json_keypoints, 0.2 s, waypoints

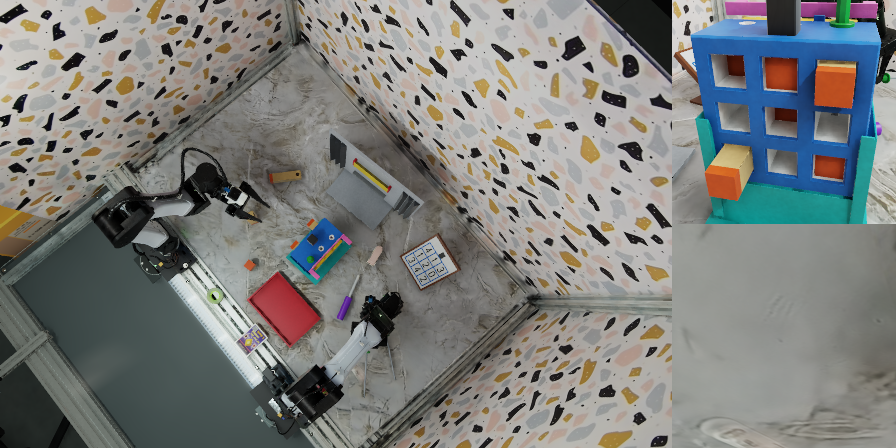R 279 -330 65, -22 -27 -94, 72 -70 3, 10. L 288 152 173, 35 -94 -4, -94 -35 0, 43. Camera 289 -169 1508, 10 12 -99, 76 -65 0
{"right": {"points": [305.6, -297.5, 177.4, 268.2, -319.0, 64.4, 289.8, -340.0, 65.3]}, "left": {"points": [246.3, 264.3, 177.5, 258.5, 140.8, 173.2, 317.8, 162.9, 173.0]}}

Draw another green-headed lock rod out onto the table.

{"right": {"points": [304.2, -301.2, 145.6, 263.8, -329.8, 35.8, 278.0, -343.8, 36.1]}, "left": {"points": [246.2, 264.2, 177.4, 258.1, 140.7, 173.1, 318.0, 163.0, 172.8]}}
